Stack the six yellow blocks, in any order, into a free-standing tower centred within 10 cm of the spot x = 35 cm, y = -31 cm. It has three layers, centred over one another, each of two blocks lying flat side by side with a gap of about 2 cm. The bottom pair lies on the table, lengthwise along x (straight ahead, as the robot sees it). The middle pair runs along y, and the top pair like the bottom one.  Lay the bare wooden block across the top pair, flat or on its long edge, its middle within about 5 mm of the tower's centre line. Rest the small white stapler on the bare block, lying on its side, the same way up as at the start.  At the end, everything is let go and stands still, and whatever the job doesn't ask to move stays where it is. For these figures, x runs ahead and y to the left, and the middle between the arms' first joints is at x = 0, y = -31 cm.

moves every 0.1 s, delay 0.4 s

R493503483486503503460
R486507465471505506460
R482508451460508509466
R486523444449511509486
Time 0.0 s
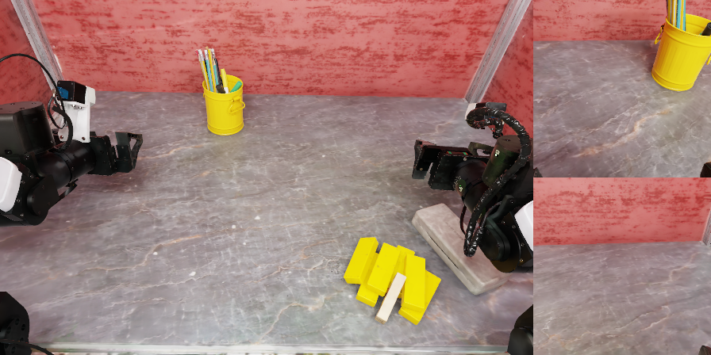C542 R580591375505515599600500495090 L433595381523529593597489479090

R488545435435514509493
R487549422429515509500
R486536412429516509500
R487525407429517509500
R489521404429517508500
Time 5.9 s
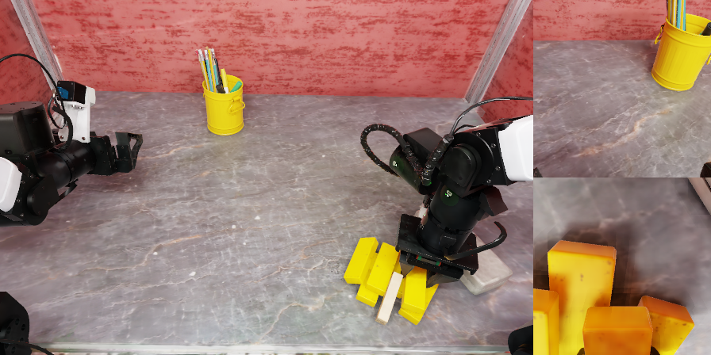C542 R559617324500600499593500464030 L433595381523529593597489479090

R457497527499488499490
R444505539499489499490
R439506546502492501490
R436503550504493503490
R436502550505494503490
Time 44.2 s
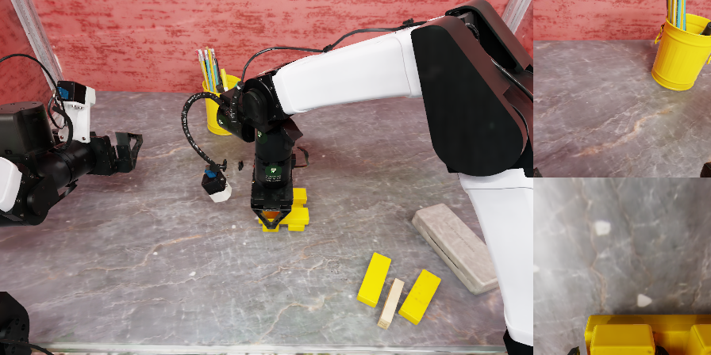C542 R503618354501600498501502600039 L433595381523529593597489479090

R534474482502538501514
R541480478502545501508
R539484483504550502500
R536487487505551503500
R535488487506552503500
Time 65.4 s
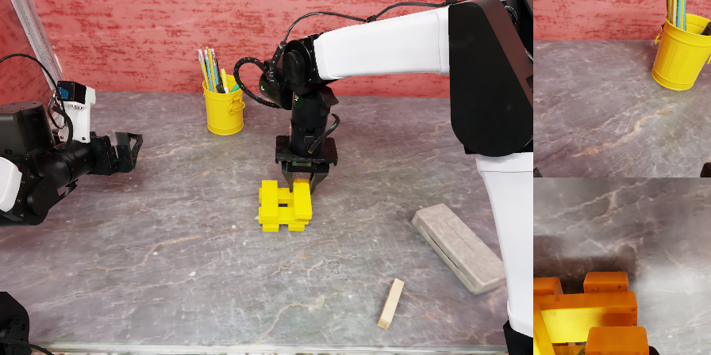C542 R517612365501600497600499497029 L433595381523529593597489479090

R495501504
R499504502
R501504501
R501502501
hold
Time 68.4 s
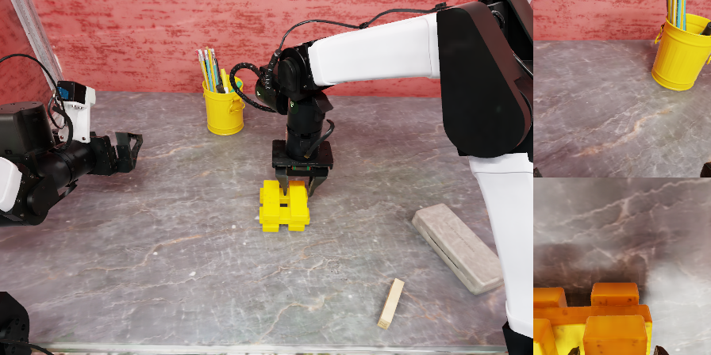C542 R515614366501600498600499499039 L433595381523529593597489479090

R527480456502519502500
R533486446502519502500
R528488451505519504500
R522492456507519505500
R522497455506519505500
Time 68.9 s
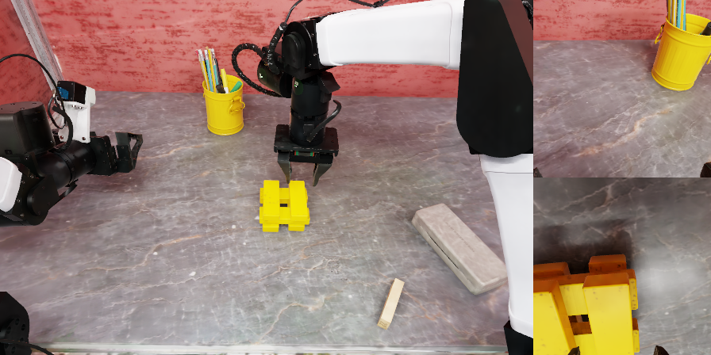C542 R519606362502600496599497489039 L433595381523529593597489479090

R523499455506519504500
R524499454506519504500
R524500454505519504500
R525501454505519504500
R521506462504516503500
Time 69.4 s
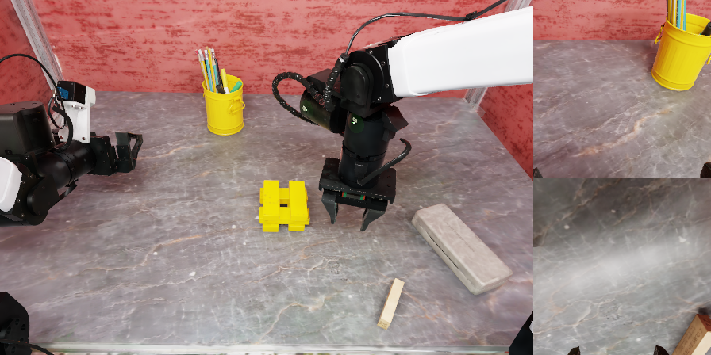C542 R534605337504600495595495470039 L433595381523529593597489479090

R517511468503514503500
R508508483503510502500
R502504494503507503500
R496498503503505503500
R496498504503504503500
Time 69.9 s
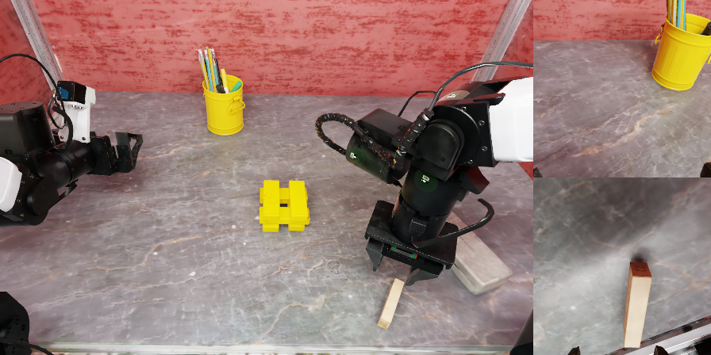C542 R546607317502600498589497454039 L433595381523529593597489479090

R497498503502503502500
R497498502502503502500
R498498502502502502500
R498498501
hold
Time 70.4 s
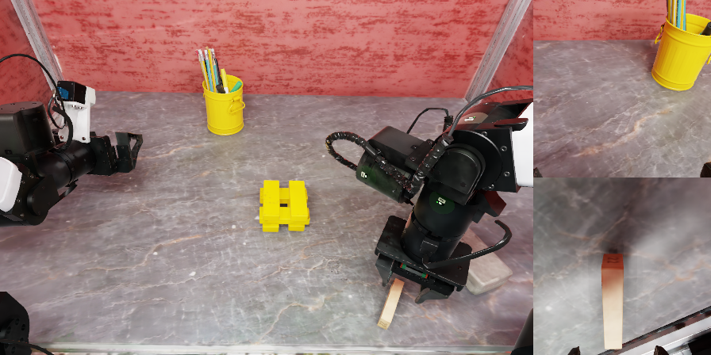C542 R548609314501600498586498449039 L433595381523529593597489479090

hold
hold
hold
R500515499
R500528499500501500500
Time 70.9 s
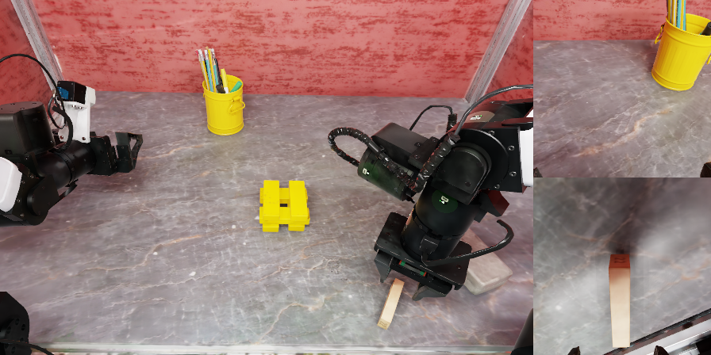C542 R547608314499600500585501447039 L433595381523529593597489479090

R500534499
R497531502
R494521506
R493515507
R494509505
R496505504
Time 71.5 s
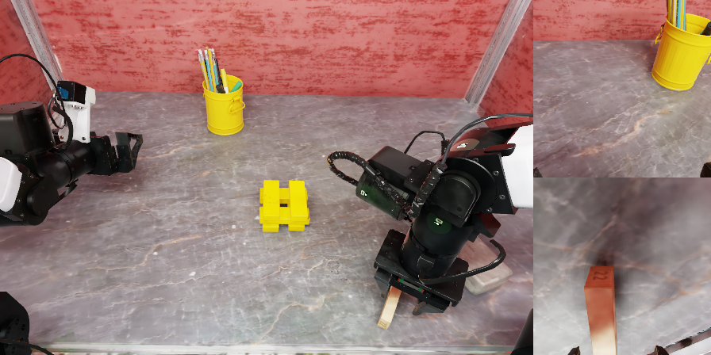C542 R549616312501600498585498447039 L433595381523529593597489479090

R498503502
R499502501
R500502500
R501502499
hold
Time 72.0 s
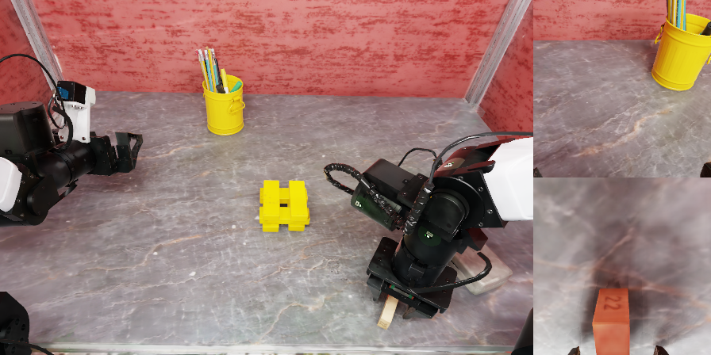C542 R547621314499600501584501446039 L433595381523529593597489479090

hold
R500500500499500500469
R500500500499500500469
R500500500499500500484
R499500500500499500494
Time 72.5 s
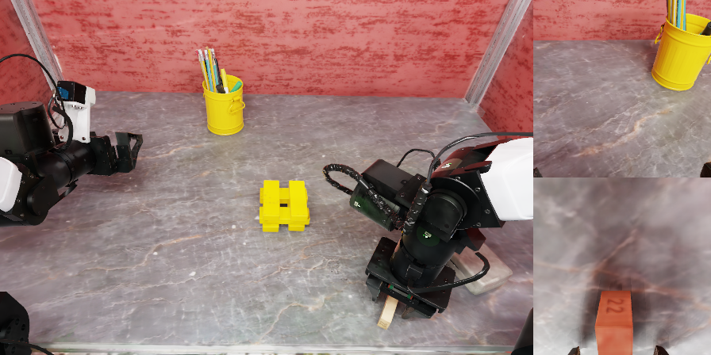C542 R547621314499600501584501446039 L433595381523529593597489479090

R499500500500499500495
R499500500500499500495
R500490500
R500480500
R499469501
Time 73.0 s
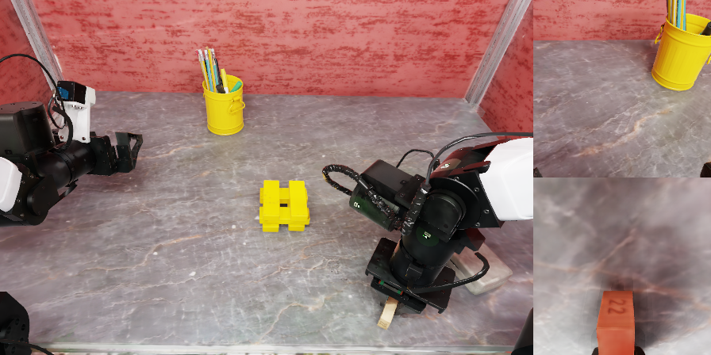C542 R547621314499600500584501446014 L433595381523529593597489479090

R498460502
R496463505501493501490
R496470506500486499490
R490478514499473498490
R483483522499463498490
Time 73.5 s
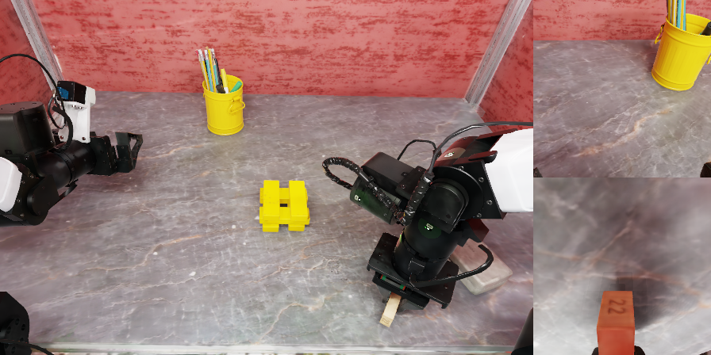C542 R547617314499600499584500446014 L433595381523529593597489479090

R478486529500457499490
R476485532501454501490
R476485532501452501490
R475485533501451501490
R475487532501450501490
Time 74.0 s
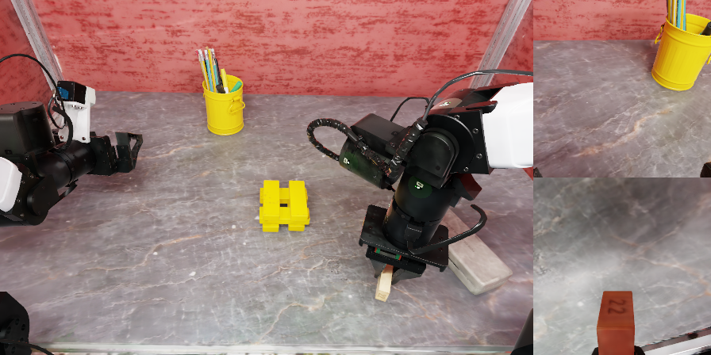C542 R542608319500600499595500468014 L433595381523529593597489479090

R476488532501450501490
R476489531501450501490
R476489532501450500490
R476491532501450500490
R476492532500450500490
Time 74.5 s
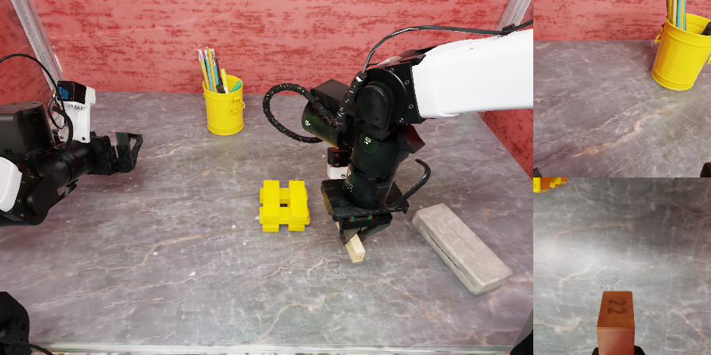C542 R531604332500600499597501523014 L433595381523529593597489479090

R478494531500450500490
R478495531500450500490
R478497530500450500490
R478497530500450499490
R482508526500456499490
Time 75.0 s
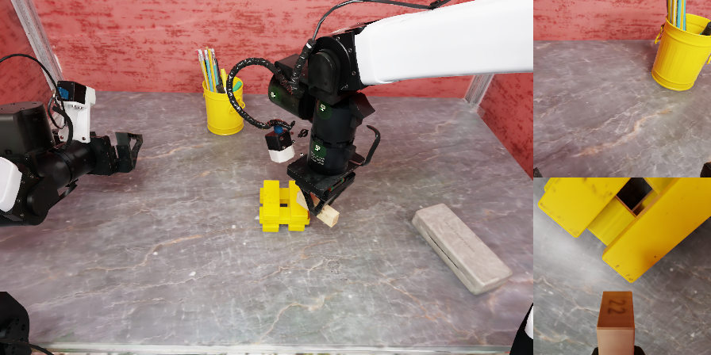C542 R520602346499600499568501573014 L433595381523529593597489479090

R487517521500462499490
R496515511500475498490
R498507507501485499490
R498498507502492501490
R498494507503495502490
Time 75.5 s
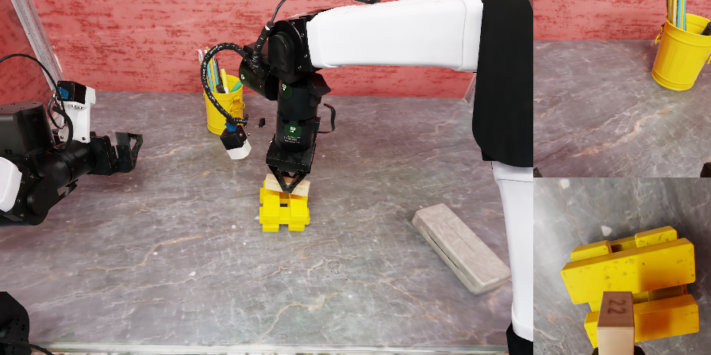C542 R509604358499600499519501598014 L433595381523529593597489479090

R498494506503497502490
R498494506502498502490
R498494505
R499495504
R500497502
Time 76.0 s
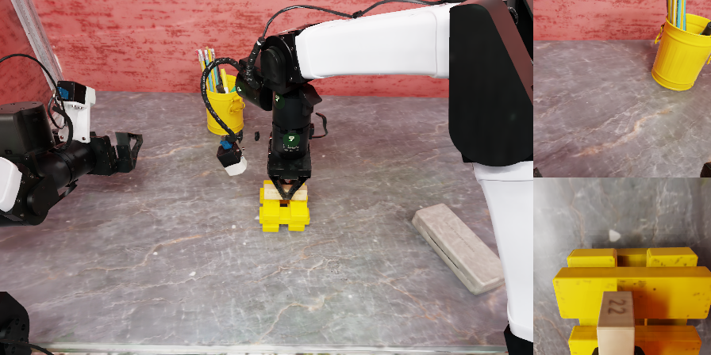C542 R509608358501600497502503600014 L433595381523529593597489479090

hold
hold
R501506500
R501513501500501500490
R502513501
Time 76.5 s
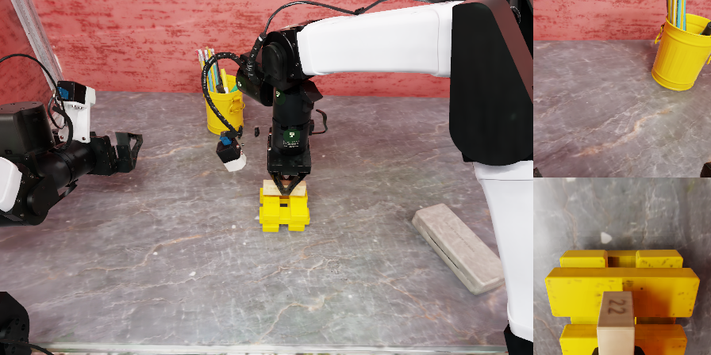C542 R509607360500600499501501600014 L433595381523529593597489479090

R503512498
R503509497
R503508496
R503508496
R504508496
R503507496
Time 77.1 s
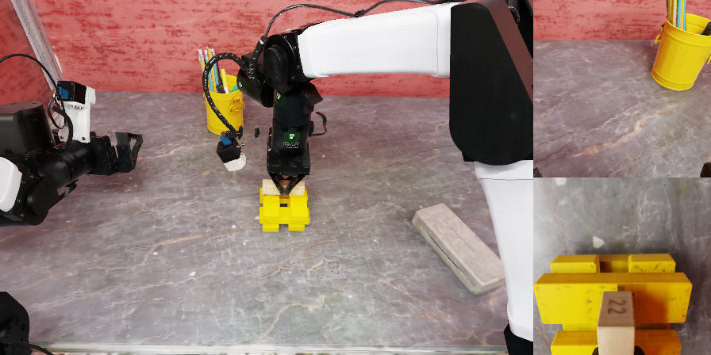C542 R508608361499600500501500600014 L433595381523529593597489479090

R502506497
R501504499
R500503499
R500502499500500499514
R500502499500500499511
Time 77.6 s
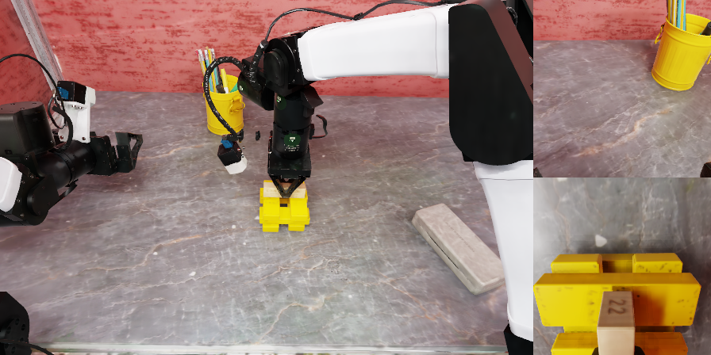C542 R509609361499600499501501600014 L433595381523529593597489479090

R500502499500500499509
hold
hold
hold
R500491500
